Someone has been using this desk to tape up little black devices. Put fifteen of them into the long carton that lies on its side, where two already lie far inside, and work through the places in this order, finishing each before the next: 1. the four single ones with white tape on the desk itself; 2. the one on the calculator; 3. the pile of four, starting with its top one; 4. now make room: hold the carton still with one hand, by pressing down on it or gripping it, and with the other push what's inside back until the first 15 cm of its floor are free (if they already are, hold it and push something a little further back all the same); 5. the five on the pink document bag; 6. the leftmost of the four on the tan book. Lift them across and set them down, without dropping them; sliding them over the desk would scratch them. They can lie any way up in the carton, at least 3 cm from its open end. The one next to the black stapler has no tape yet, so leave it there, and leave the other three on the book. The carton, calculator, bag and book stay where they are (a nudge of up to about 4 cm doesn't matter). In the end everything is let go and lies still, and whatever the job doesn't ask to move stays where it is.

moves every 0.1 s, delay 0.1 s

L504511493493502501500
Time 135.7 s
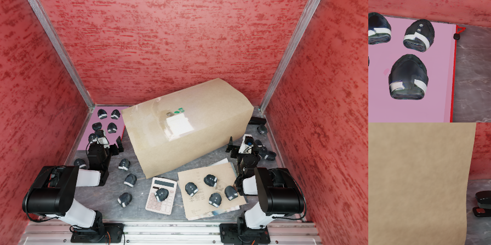C550 R572685380514504599599502486091 L407694386489526596599493514091

L507522485485505503500
L513525471479508504500
L518522460476511505500
L522517452475513505500
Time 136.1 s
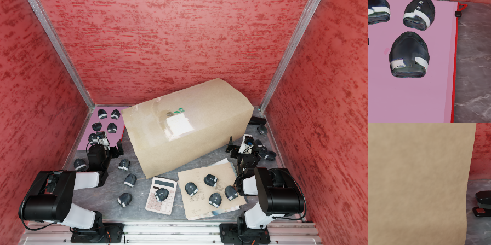C550 R572685380514504599599502486091 L409697380491538592599497511091

L524517448474514505500
L524519444473515505500
L524521442472516504500
L523519440472517504500
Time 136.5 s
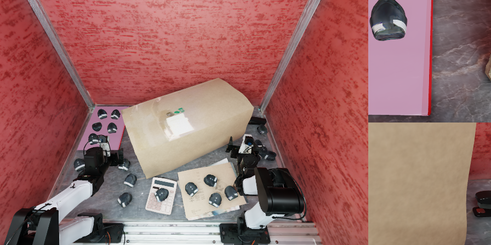C550 R572685380514504599599502486091 L415696366500554584600502499091

L523513440473518504500
L524506439474519504500
L524502437474520504500
L523501433472521504500
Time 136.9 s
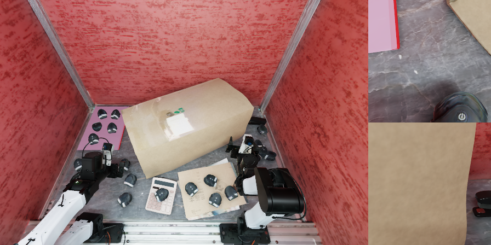C550 R572685380514504599599502486091 L421696351511570571598504482091

L522500430471521503500
L520497435474520503500
L518494441477519502500
L513492461485514501500
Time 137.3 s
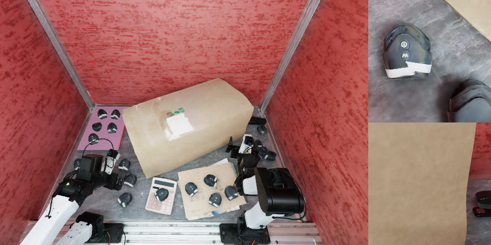C550 R572685380514504599599502486091 L428693335520583552593501463091

L509489478493509500500
L506492489496505500500
L505494493498504500500
L503495495499503499500
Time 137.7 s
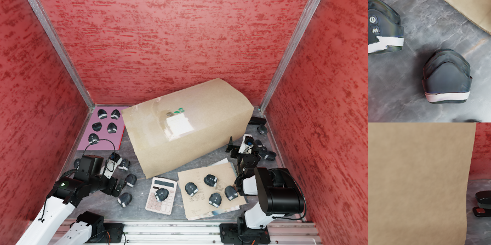C550 R572685380514504599599502486091 L429690330522586546590500457091

L502496496
L502496497
L503496497
L503496498
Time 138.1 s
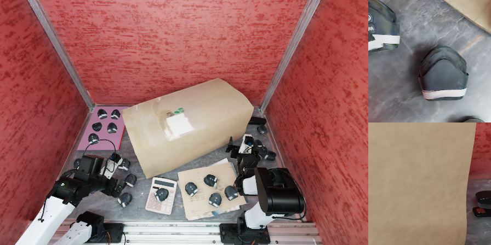C550 R572685380514504599599502486091 L430690330523586545590499456091

L502496499
L501498499
hold
hold
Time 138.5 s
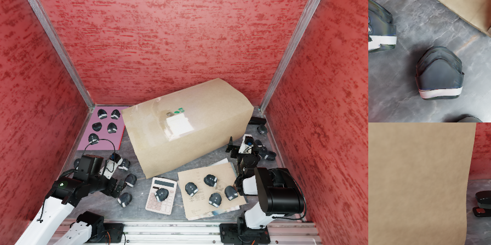C550 R572685380514504599599502486091 L430689329524586545589498455091

hold
hold
L500500511504493499500
L500500520508487498500
L508511527511484496500
